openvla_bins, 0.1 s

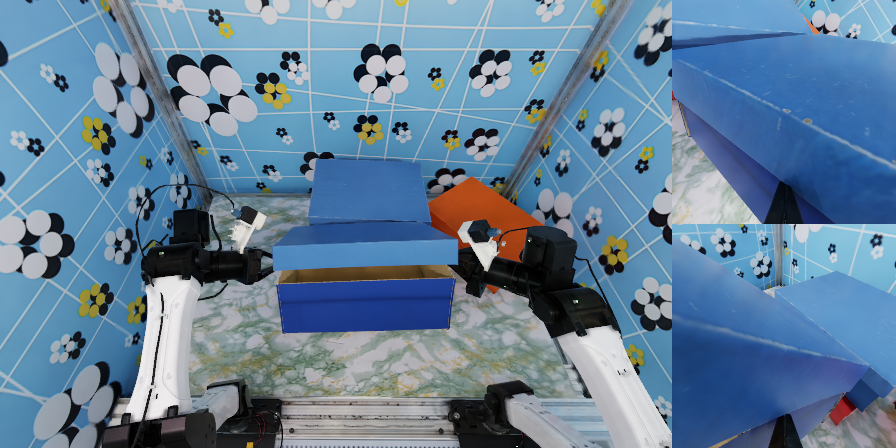R 230 71 658, -75 -20 63, 59 -64 50, 0. L -121 83 664, 81 3 59, 59 1 -81, 0. Camera 885, 0 -63 -77

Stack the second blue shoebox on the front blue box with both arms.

127 138 130 131 127 129 0 128 131 137 132 130 132 0
